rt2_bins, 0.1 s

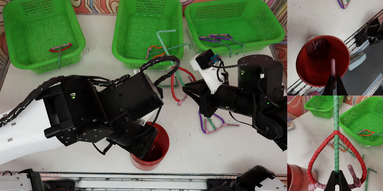R 246 -123 217, 53 64 -56, 72 -68 -10, 7. L 104 -5 205, -2 -43 -90, -54 -76 37, 5. Camera -16 15 690, 45 -3 -89, -1 -100 3

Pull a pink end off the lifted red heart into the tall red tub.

0 128 128 128 128 128 128 240 128 128 128 128 128 128 252
